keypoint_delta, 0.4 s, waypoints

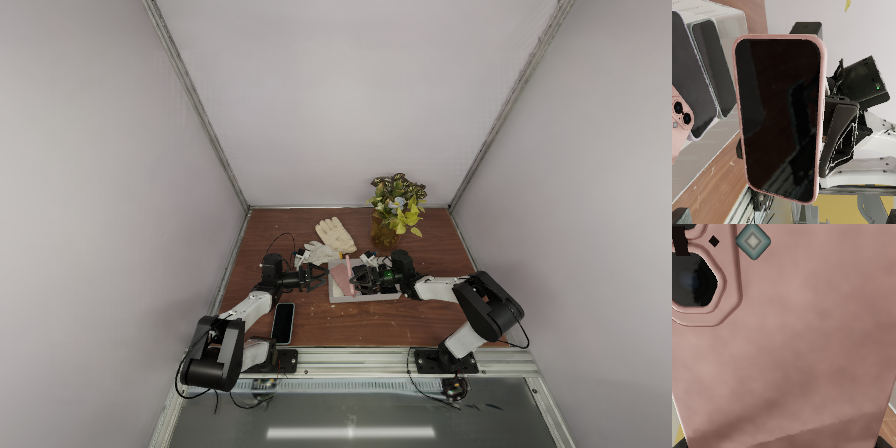R 59 751 355, -98 19 -11, 18 98 13, 74. L -55 723 370, 97 16 18, 18 -97 -13, 94. Camera 893, -1 76 65, 100 1 0

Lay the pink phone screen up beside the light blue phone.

R493479495515473490478438500 L525488507488460479520467507
